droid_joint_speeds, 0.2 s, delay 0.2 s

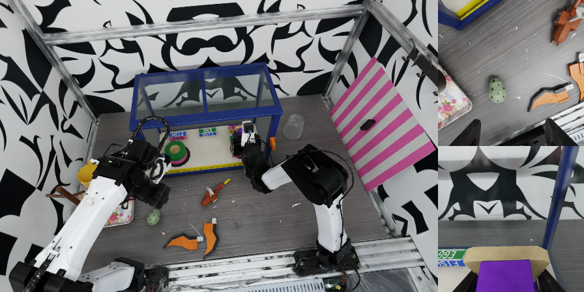R joints 34 119 49 61 31 5, 469 -101 125, 99 3 -13, 3 -100 -1, 57. L joints -22 72 67 -73 2 9, 217 213 180, 15 -10 -98, -51 -86 1, 61. Camera -93 30 889, 56 -4 -83, -10 -99 -3

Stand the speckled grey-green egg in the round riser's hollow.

[0.18, -0.23, -0.41, 0.21, 0.19, 0.02, 0.08, 0.04, 1.10, 0.27, -0.30, -0.31, -0.42, 0.27]
